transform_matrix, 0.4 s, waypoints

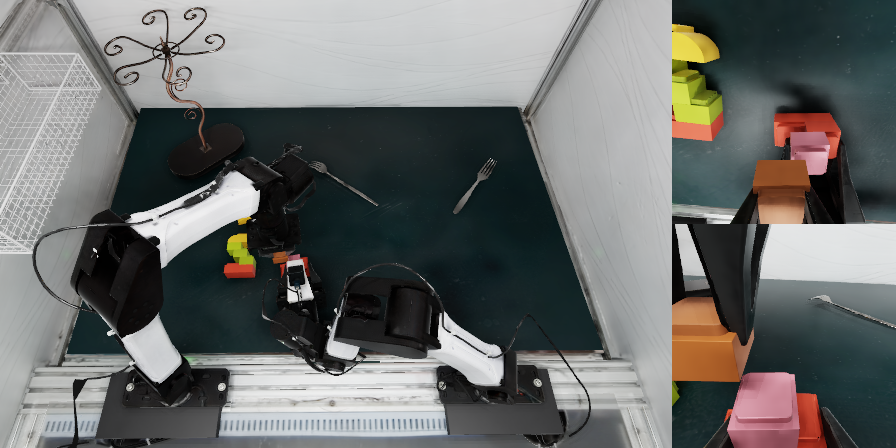R 243 76 37, 98 15 -13, 15 -99 0, 47. L 256 110 105, -1 0 -100, 14 -99 0, 28. Camera -115 -15 861, 50 1 -87, -1 -100 -1
right matrix: 0.130 0.153 0.980 0.243 0.023 -0.988 0.152 0.076 0.991 0.003 -0.132 0.037; gripper: 0.047
left matrix: 0.990 0.140 -0.015 0.256 0.140 -0.990 0.002 0.110 -0.015 -0.004 -1.000 0.105; gripper: 0.028

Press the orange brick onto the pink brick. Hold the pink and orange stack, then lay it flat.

right gripper: 0.042
left matrix: 0.988 0.156 -0.011 0.257 0.156 -0.988 0.001 0.108 -0.011 -0.003 -1.000 0.099; gripper: 0.000
